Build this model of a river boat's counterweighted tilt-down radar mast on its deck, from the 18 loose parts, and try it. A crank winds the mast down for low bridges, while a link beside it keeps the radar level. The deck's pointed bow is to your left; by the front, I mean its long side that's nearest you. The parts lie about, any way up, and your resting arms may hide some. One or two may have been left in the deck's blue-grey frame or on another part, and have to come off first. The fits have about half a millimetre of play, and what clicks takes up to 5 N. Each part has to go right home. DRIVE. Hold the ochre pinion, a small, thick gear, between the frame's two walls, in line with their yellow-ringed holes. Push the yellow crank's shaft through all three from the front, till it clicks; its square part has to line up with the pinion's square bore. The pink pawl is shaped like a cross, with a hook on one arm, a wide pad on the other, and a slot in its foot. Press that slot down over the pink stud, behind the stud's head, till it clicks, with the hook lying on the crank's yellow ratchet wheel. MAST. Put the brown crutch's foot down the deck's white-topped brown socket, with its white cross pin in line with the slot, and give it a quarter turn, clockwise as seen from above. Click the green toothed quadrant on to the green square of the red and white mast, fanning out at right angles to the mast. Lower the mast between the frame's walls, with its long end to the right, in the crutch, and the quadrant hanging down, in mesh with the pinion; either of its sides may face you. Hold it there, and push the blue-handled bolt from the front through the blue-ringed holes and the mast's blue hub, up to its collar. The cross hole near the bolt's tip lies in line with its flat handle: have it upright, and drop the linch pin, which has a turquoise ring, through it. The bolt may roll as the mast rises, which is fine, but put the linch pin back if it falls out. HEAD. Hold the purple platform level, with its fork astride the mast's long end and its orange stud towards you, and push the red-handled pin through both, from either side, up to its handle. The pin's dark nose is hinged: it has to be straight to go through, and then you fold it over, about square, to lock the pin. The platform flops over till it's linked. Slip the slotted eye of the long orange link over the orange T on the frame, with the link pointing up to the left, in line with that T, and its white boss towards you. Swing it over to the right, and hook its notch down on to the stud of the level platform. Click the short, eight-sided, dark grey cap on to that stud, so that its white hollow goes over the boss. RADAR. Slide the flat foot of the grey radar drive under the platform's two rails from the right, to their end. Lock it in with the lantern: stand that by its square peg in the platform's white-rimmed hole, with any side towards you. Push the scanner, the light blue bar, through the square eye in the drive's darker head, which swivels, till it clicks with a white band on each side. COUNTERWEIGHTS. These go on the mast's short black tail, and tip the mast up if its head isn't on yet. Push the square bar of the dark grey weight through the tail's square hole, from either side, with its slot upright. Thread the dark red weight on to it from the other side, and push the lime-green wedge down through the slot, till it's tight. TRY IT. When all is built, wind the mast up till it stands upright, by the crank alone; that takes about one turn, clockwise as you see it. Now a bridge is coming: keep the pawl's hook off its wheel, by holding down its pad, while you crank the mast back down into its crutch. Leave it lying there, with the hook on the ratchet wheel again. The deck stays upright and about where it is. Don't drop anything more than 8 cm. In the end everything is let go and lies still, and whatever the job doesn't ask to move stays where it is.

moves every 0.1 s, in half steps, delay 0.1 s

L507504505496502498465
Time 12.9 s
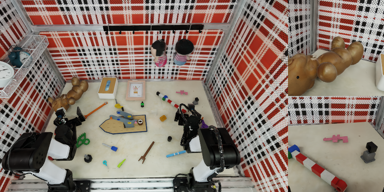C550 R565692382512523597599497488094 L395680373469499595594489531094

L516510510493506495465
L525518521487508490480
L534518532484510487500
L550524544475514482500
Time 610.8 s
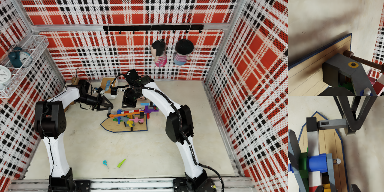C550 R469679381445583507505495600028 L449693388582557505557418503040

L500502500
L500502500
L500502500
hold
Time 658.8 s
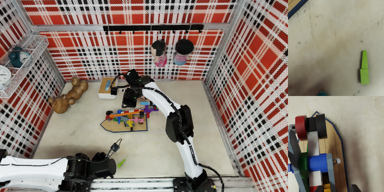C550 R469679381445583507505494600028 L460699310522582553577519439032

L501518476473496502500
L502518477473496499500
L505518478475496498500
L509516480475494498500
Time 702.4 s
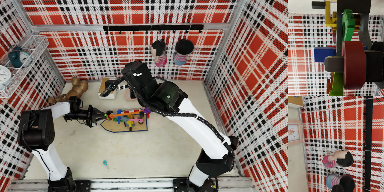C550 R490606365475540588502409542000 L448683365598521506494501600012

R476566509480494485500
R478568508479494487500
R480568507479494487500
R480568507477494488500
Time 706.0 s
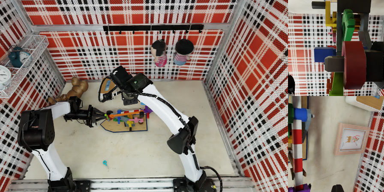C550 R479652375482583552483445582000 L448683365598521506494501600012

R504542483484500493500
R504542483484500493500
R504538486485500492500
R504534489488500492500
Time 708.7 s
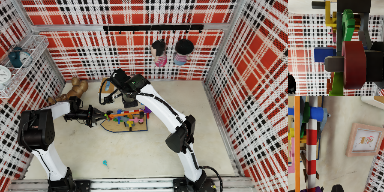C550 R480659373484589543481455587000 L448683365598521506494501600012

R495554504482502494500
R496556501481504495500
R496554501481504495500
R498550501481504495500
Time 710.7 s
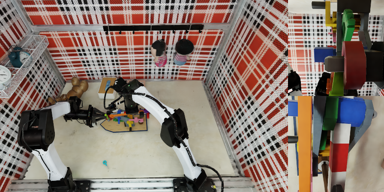C550 R481685374493597521484478596000 L448683365598521506494501600012

R500494500
R502494499
R503494497
R503494497
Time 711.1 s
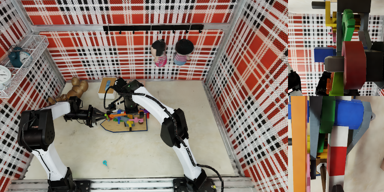C550 R481684374492597522484477596000 L448683365598521506494501600012

R503496497
hold
hold
hold
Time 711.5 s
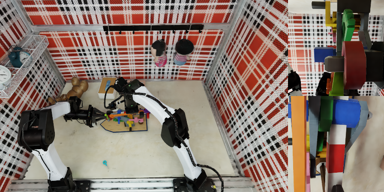C550 R481684374491597522485477596000 L448683365598521506494501600012

hold
R502504499
R502506499
R502508499
R502508499
R500506503
R497504505
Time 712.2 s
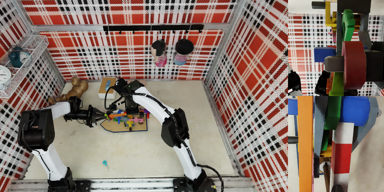C550 R482685373492598521485479596000 L448683365598521506494501600012

R497506505
R497508505
R497508505
R497510505
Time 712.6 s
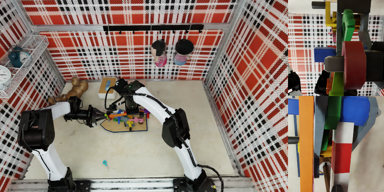C550 R482685373492597521485478596000 L448683365598521506494501600012

R497510505
R498512507
R497512505
R497512505
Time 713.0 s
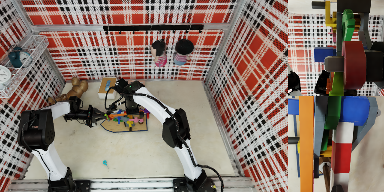C550 R482685373491597521485478596000 L448683365598521506494501600012

R497512505
R497512505
R497512505
R498512504
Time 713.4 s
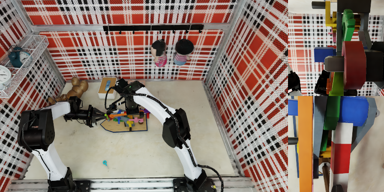C550 R482685373491597522485477596000 L448683365598521506494501600012

R500510503
R500500500500500500500
hold
hold
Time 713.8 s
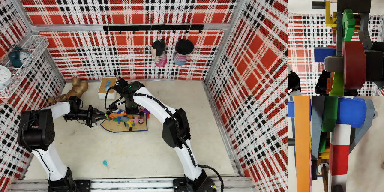C550 R481685374491597522485476596000 L448683365598521506494501600012

hold
L500502500
L499502498
L499504498
L500506497
L502508499
L503510497
L503512497
L505512496
L505514496
L505514496
L505514496
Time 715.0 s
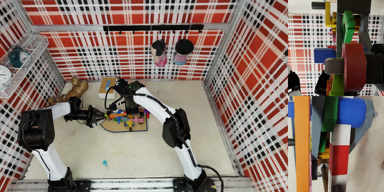C550 R481685374491597522485476596000 L448684365598520506494501600012

L505516496
L505516496
L505518496
L505518496
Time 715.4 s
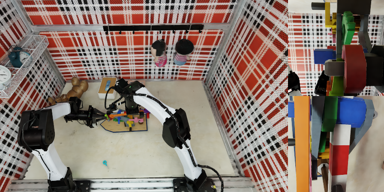C550 R481685374491597522485476596000 L448684365598520506494501600012

L505520496
L505520496
L506522495
L505522496
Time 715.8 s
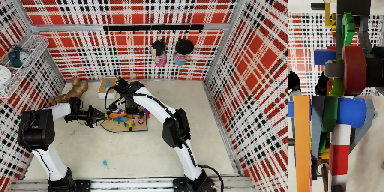C550 R481685374491597522485476596000 L448685365598520506493500600012

L506524498
L507524496
L507526496
L507526496
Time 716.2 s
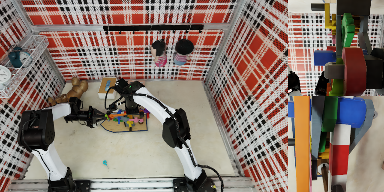C550 R481685374491597522485476596000 L448685365598519507493500600012

L507524496
L507524496
L506524498
L505524496
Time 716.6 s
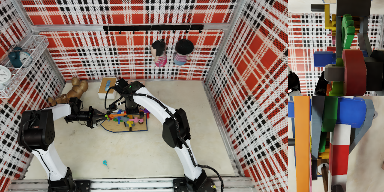C550 R481685374491597522485477596000 L448685365598519507493500600012

L505522496
L500500500500500500490
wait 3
L500502497
R500502500 L500502497
L499504496
R500504500 L499506496
R500504500 L499508496
R501506502 L499510496
R500506500 L499510493
R500506500 L499512493
R500506500 L499514493
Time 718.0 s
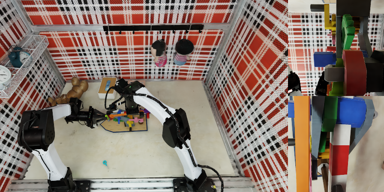C550 R482685374491597522485477596000 L448686365598518507493499600012

R500506500 L501514494
R500506500 L502514493
R500506500 L502514493
R500506500 L502514493
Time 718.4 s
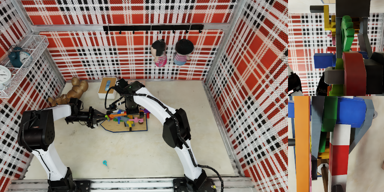C550 R482685374490597523485476596000 L448686365598518507493498600012

R500506500 L502514493
R500506500 L502514493
R500506500 L502514493494500502490
R500504500 L502514493494500502490
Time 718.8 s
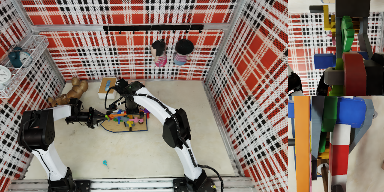C550 R482685374490597523485476596000 L449686365598517507493498600012

R500506500 L502514493494502505490
R500506500 L502514493494502505490
R500506500 L502514493495502504490
R500506500 L502514493495500504490
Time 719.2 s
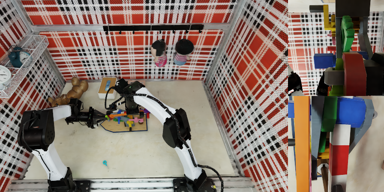C550 R482685374490597523485476596000 L449686365598517507493497600012

R500506500 L501514494494500505490
R500506500 L501514494494500505490
R500506500 L501512494495500504490
R500506500 L501512494494500505490
R502506499 L501512494494500508490
R502506499 L501512494495500509490
R500506500 L502512493493500511490
R500508500 L502514493495500512490
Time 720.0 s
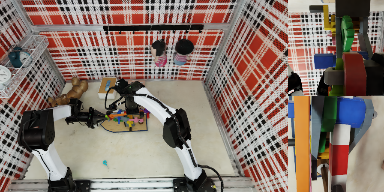C550 R482685374490597523485476596000 L449686365598517507493497600012

R500508500 L502514493493500514490
R502508499 L502516493495500512490
R502508499 L504516492495500512490
R502508499 L502516493493500511490
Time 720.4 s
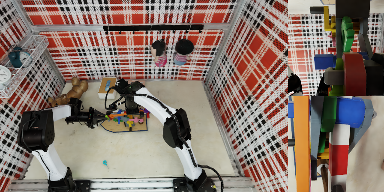C550 R481685374490597523485476596000 L449686365598519507493497600012

R502508499 L502518493495500509490
R502508499 L502518493494500508490
R502508499 L502516493494500508490
R502508499 L502516493496500508490
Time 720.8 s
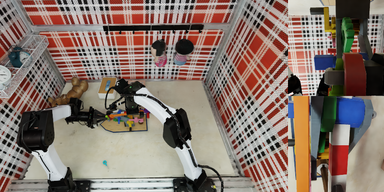C550 R481685374490597523485476596000 L449686365598520507493498600012

R502508499 L502518493496500508490
R502508499 L502518493496500508490
R502508499 L502518493496500508490
R502508499 L502516493495500507490
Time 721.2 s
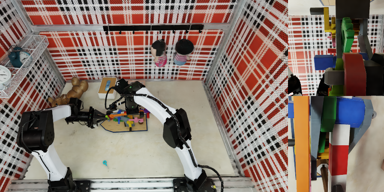C550 R481685374490597523485476596000 L449686365598520507493497600012

R502508499 L502518493495500507490
R502506499 L499512496497500505490
R502508499 L497506497
R502506499 L497502500500500503490
R500504497 L497496500500500500490
R499502498 L497496500500500500514
R499500498 L498498501500500500514
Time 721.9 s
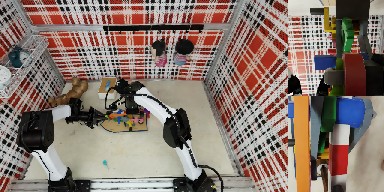C550 R481685374490597523485476596000 L449686365598520507493498600013

R497498497 L500498500500500500512
R496496498500500500500
R493490498
R493486498
R494486499
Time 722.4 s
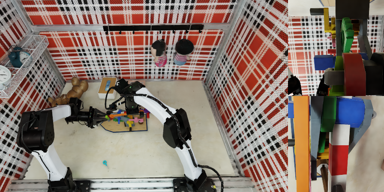C550 R481685374490597523485476596000 L449686365598521507493497600024

R494486499
R494490499 L500496500
R493492501 L500494500
R494492502 L500494500
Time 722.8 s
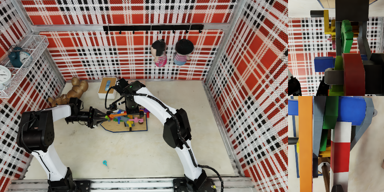C550 R482684373490597522485476596000 L449687365597522507493497600024

R493492504 L502496499
R494492505 L502496499
R494492505 L502496499
R495492504 L500496500
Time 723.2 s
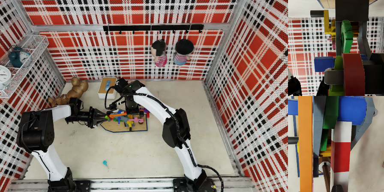C550 R482684373491597522486477596000 L449687365597522507493497600024

R495494504 L500496500
R497496503 L500496500
R497496503 L502496499
R497496503 L502496499
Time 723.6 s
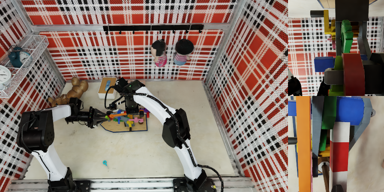C550 R482684374491597522486477596000 L449687365597522507493497600024

R497496503 L502496499
R497496503 L500496500
R497496503
R497496503
R497498500
hold
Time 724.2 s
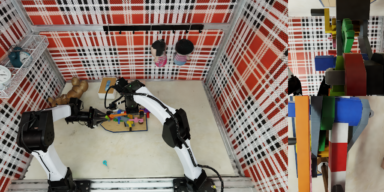C550 R481684374490597523486476596000 L449686364598521507493498600024

hold
hold
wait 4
R504500499 L498494501
L496486501
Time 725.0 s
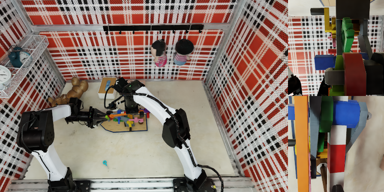C550 R481683374490597523486476596000 L449686365598521507493498600024

L496478501
L494476499
R504500502 L493476498
R504500505 L492474496
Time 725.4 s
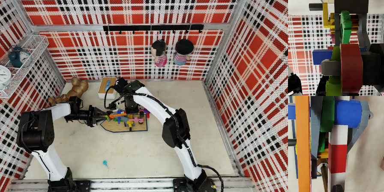C550 R481684374490597523486476596000 L449683365598521506494497600024

R504502505 L492476496
R505502506 L493478495
R505504506 L496482495500498500476
R504502507 L499484496501498502476
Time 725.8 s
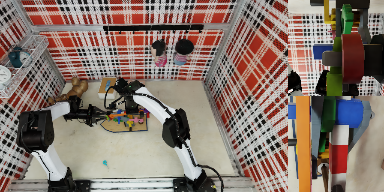C550 R481684374490597522486477596000 L448682365598521506494499600011

R502502506 L500486497501498502490
R502502506 L500486497503498500490
R504502505 L500490497504498502490
R504502505 L500492497
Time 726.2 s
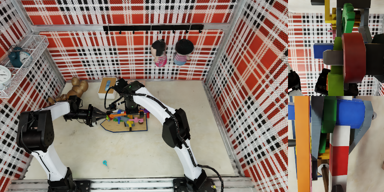C550 R481685374490597522486477596000 L448682365598521506494500600012

R504500505 L500496497
R504502505 L500498497
R504502505 L500500497
R504504505 L502502499
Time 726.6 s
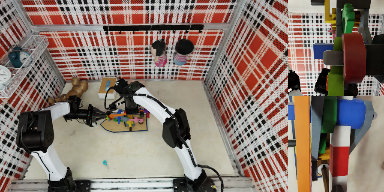C550 R481685374490597522486476596000 L448682365598521506494500600012

R504504505 L503504497
R504506505 L502506499
R505506503 L500508500
R505506503 L502510499
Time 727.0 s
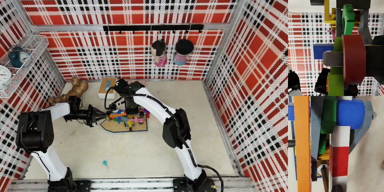C550 R481685374490597523486476596000 L448682365598520507493500600012

R505508503 L502512499
R505508503 L502512499
R505508503 L502514499
R505508503 L502516499504500505490
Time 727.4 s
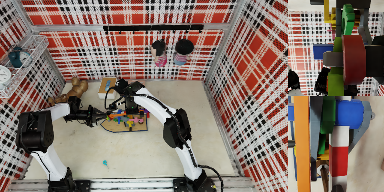C550 R481685374489597524486475596000 L448682365598519507493500600012

R504508502 L502516499502500506490
R504508502 L502518499502500506490
R504508502 L502518499502500506490
R504508502 L502518499502500506490
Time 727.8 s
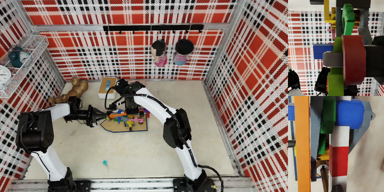C550 R481685374489597523485475596000 L448682365598518507493500600012

R504508502 L502518499502500506490
R504508502 L502518499502500506490
R504508502 L502518499502500506490
R504508502 L502518499502500506490
R504506502 L502518499502500506490
R504506502 L502518499502500506490
R504506502 L502518499502500506490
R504506502 L502518499502500506490
R504506502 L500512500
R504506502 L498508501501498504490
R502504499 L497504503503498503490
R499502498 L495500504501498502490
R499500498500500500500 L497500503501500502520
R499498498 L498500501501500502520
R497496497 L500500503501500502516
R496494498500498500500
R496488498 L500502500
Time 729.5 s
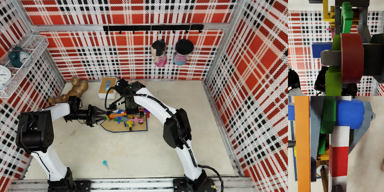C550 R481685374489597523485475596000 L448682365598518507493499600030

R496482498 L498500501
R496484498
R493484498
R492490499
R490490500
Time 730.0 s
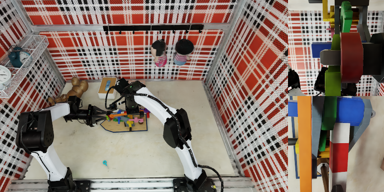C550 R482684374490597523485476596000 L448682365598518507493499600030

R490490500
R488490502
R490492500
R493498498
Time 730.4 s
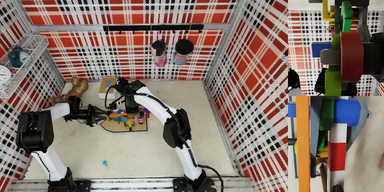C550 R481683374489597524485475596000 L448682365598518507493499600030

hold
hold
hold
R496494498 L492496499
R496484498 L486490499
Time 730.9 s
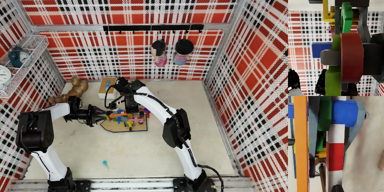C550 R481683374489597523485475596000 L448682365598519507493499600030

R494476499 L480486498
R495470497 L475484495
R495470494 L477486491
R496472493 L477486488
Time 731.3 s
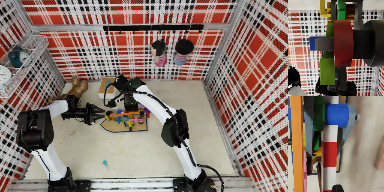C550 R480679375488596524485474596000 L446679366598519508493498600030

R497476490498500501500 L479486487
R497476487 L479484487
R497476484498500504500 L480484485497500500500
R491468486501500507500 L483484483500500500500
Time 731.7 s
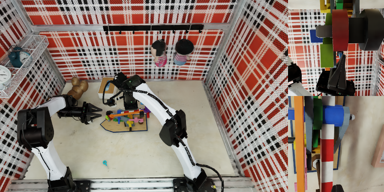C550 R480675375488596524485474595000 L442676366598519508493497600030

R490470485500500510500 L492486475506502501500
R489464483502500512500 L503488472513504503500
R487458485502500514500 L509490467519506505500
R487450485504500517500 L512490461524508506500
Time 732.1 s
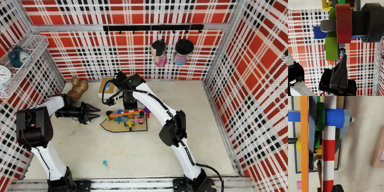C550 R479674374487596524485474595000 L441675364598519508493494600030

R487442485505502519500 L516490460526508507508
R489438483505502519500 L516494463528510508508
R487432482507502520500 L519498463526510510505
R487428482508500522500 L519500466526510510500
